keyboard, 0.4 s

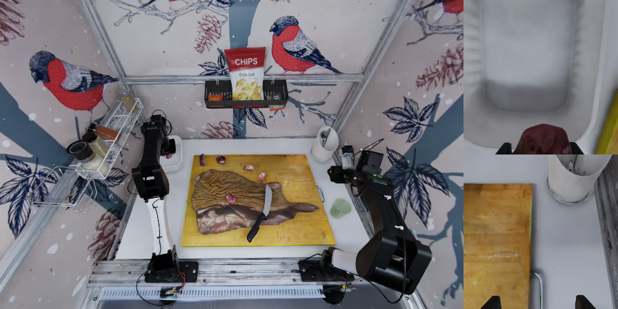R 452 680 473, 0 72 70, 100 0 0, 53. L -340 750 642, -8 97 25, 97 2 24, 38. Camera 876, -1 76 65, 100 1 0

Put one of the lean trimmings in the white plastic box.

L> a7 f66 w1 k6 q1 l2 x6
